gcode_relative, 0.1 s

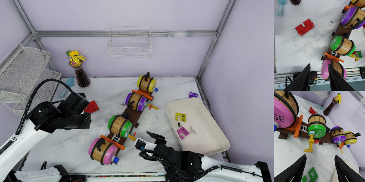R 151 -101 175, 72 53 -45, 69 -47 55, 68. L 210 180 266, 44 -6 -89, -7 -100 4, 44. Camera -126 -55 884, 64 -1 -77, -2 -100 0

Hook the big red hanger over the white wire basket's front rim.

T1 G91 G1 X2.7 Y-2.5 Z1.7 A0.4 B0.0 C0.0 S68.5
T2 G91 G1 X6.6 Y3.4 Z-4.7 A0.1 B0.5 C1.2 S43.7
